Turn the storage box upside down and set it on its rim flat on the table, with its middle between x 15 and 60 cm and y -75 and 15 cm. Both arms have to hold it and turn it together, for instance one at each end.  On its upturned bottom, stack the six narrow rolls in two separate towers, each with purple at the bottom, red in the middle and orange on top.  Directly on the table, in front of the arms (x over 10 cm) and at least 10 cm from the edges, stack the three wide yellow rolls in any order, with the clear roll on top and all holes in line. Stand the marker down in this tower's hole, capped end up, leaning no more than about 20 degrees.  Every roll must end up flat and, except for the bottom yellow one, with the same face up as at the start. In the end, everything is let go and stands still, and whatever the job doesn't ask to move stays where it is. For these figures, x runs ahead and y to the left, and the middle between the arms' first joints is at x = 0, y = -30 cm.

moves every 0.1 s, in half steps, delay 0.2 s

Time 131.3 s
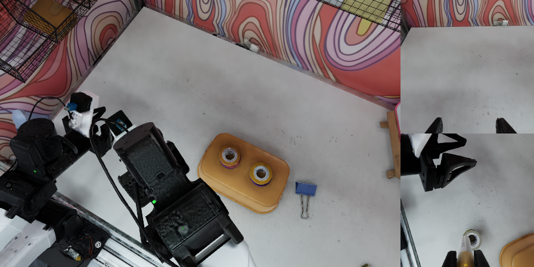C568 R470621284458576550578502563015 L445643318546539580587498451045

R500552516495506493500 L507494499501508503500
R497524519 L504494500
R494520519 L504492500
R493522517 L502492501
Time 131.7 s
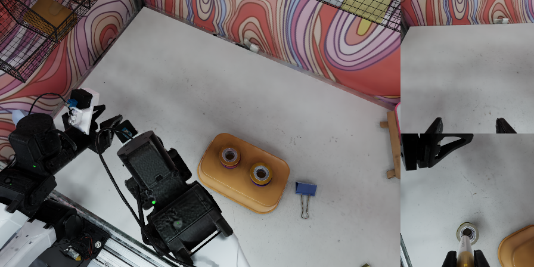C568 R472630283464580548579498561015 L444643319547541579586499449045

R494522515 L501494503
R495520513
R497510510 L499504502
R499498506
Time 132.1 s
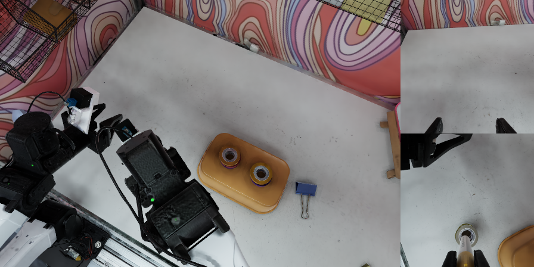C568 R472632284465580548580498560016 L445642319548540578585500447045

R498492504
R499494502
hold
hold
